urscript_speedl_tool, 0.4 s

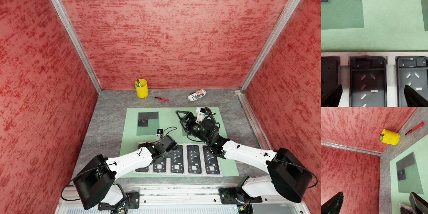R 94 661 437, -65 15 75, 29 96 6, 94. L -8 818 324, 9 87 49, 100 -7 -5, 91. Camera 883, -1 79 61, 100 2 0

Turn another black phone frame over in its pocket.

speedl(in_tool([0.000, 0.000, 0.000, 0.00, 0.00, 0.00]), a=5) # right
rq_move(1) # right
speedl(in_tool([-0.015, -0.002, 0.024, 0.01, -0.01, 0.02]), a=5) # left
rq_move(7) # left
